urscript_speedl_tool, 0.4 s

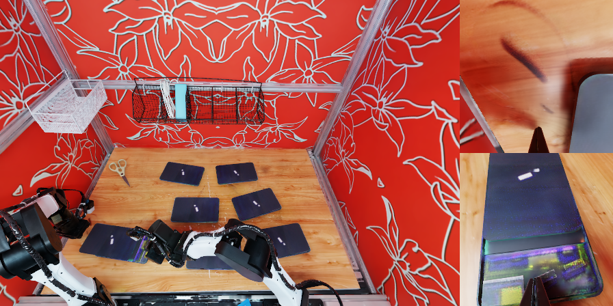R -286 841 316, -72 67 19, 26 0 97, 0. L -566 842 359, -6 100 1, 98 6 -18, 0. Camera 860, 2 71 70, 100 -3 0

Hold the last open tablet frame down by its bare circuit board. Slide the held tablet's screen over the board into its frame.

speedl(in_tool([0.000, 0.000, 0.000, 0.00, 0.00, -0.01]), a=5) # right
rq_move(255) # right
speedl(in_tool([0.000, -0.001, 0.001, 0.02, 0.02, -0.01]), a=5) # left
rq_move(255) # left
